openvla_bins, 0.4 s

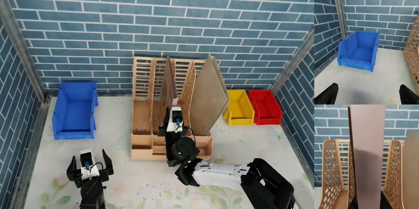R 51 23 834, -5 -87 50, 100 0 10, 17. L -230 176 770, -30 -68 66, 95 -18 24, 88. Camera 861, 10 -63 -77

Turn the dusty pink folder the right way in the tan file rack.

125 99 94 125 134 130 0 164 116 102 147 178 106 255
